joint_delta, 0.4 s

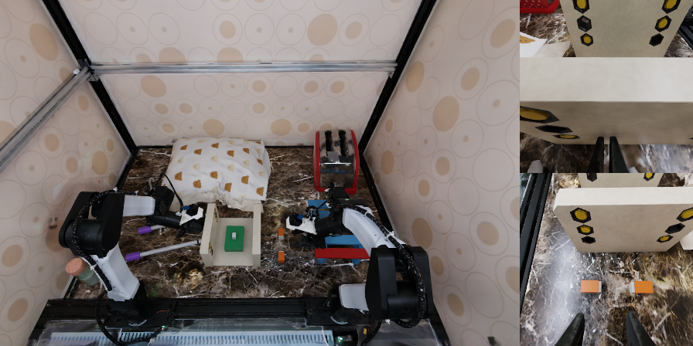R joints 1 75 43 -55 -45 -86, 199 -182 114, 2 71 -70, 100 -3 0, 40. L joints -3 105 47 -28 61 86, 270 140 58, -2 -88 -48, -100 2 -1, 4. Camera -151 -56 866, 64 -1 -76, -1 -100 0

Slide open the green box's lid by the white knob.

R498500500497501499500 L513513510442501557499
